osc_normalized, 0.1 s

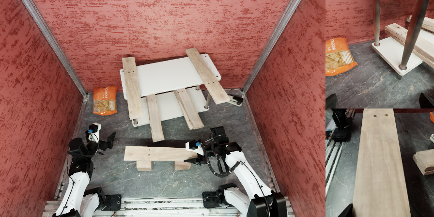R 183 -125 177, 5 88 -47, 100 -4 2, 61. L 314 280 190, 89 -37 -27, -38 -93 1, 93. Camera -99 -18 1005, 56 0 -83, -3 -100 -2

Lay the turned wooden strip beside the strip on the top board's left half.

[-0.021, -0.010, 0.083, 0.025, 0.005, -0.014, -0.02, 0.000, 0.000, 0.000, 0.000, 0.000, 0.000, -0.99]
